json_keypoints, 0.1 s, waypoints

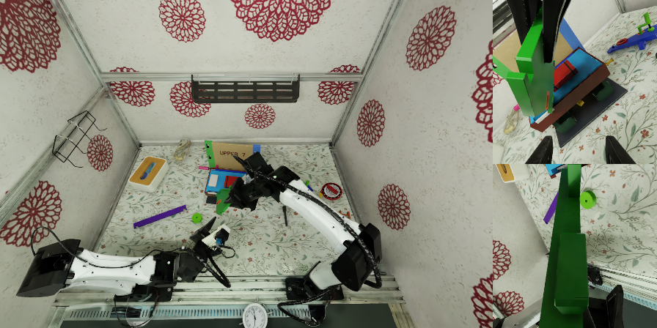R 225 -4 249, 5 70 -71, -36 -65 -66, 8. L 173 36 182, 90 -41 -18, -43 -70 -56, 42. Camera -130 -64 879, 64 0 -77, -1 -100 0
{"right": {"points": [219.2, -88.2, 334.7, 230.2, 4.7, 258.2, 220.2, -13.5, 239.7]}, "left": {"points": [65.5, 84.2, 204.6, 159.5, 13.8, 165.0, 186.4, 57.3, 199.9]}}

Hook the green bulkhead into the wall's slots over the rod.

{"right": {"points": [215.1, -90.4, 316.0, 215.8, -7.0, 229.1, 207.1, -21.1, 217.8]}, "left": {"points": [67.8, 82.7, 207.6, 160.9, 10.3, 169.2, 188.5, 54.7, 203.4]}}
